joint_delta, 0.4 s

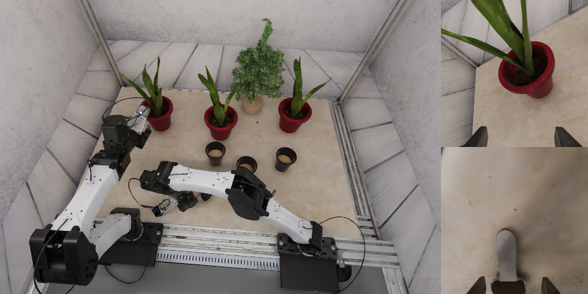R joints 78 143 126 -83 10 -48, 127 124 44, 13 -19 -97, 81 59 -1, 47. L joints 1 53 35 -8 -1 30, 327 315 227, 91 3 -42, -18 -87 -46, 54. Camera -174 -5 881, 55 3 -84, 7 -100 1

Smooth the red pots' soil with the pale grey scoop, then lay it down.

R503496473522501503499 L500500500500500500499
